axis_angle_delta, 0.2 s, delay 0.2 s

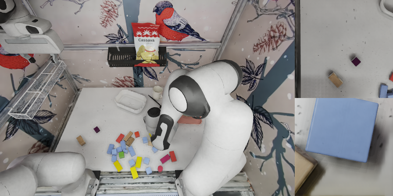R 267 -94 29, 0 0 -100, 91 42 0, 57. L 339 353 578, -3 0 -100, -1 -100 0, 78. Camera -120 -58 881, 65 0 -76, -1 -100 0

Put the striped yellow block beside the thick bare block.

right position: 0.0 0.1 3.4; rotation: -0.90 -0.25 -0.36 0.1; gripper: 5.1
left position: 0.0 0.0 0.0; gripper: 7.8
